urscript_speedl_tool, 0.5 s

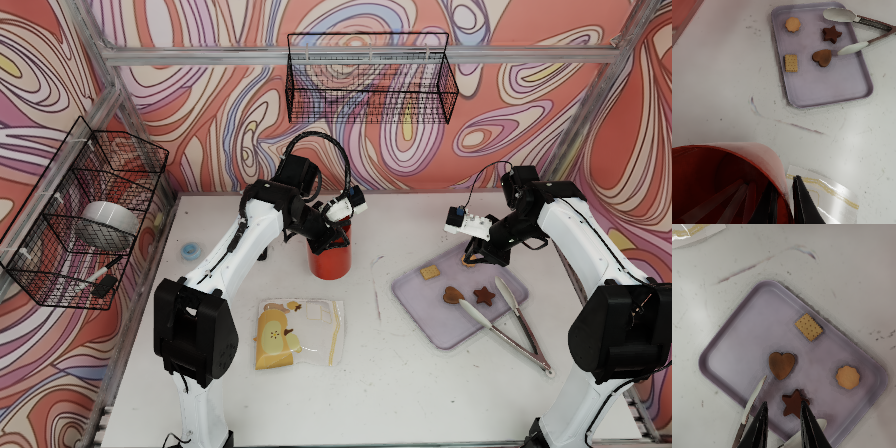R 291 713 495, -39 91 14, 35 0 94, 24. L 11 670 509, 62 76 18, 35 -6 -94, 13. Camera 890, -1 77 64, 100 1 0

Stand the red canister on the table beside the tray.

speedl(in_tool([-0.001, 0.000, 0.000, 0.00, 0.00, 0.00]), a=5) # right
rq_move(190) # right
speedl(in_tool([0.020, 0.134, 0.030, -0.25, -0.02, 0.27]), a=5) # left
rq_move(255) # left
